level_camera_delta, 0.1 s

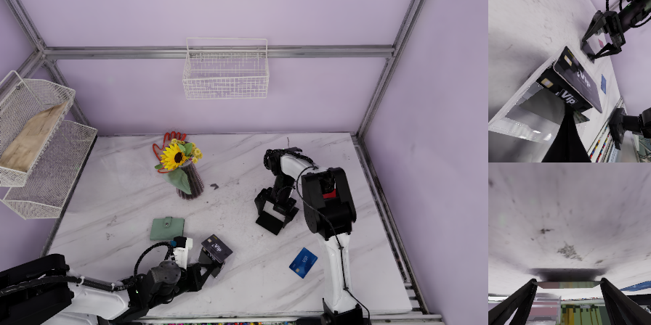R 94 862 457, -20 93 -31, 84 0 -54, 85. L -104 837 279, 67 53 52, 68 -71 -16, 0. Camera 882, 0 78 63, 100 0 0

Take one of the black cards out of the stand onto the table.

R502503498500499499494 L503509494497476502500
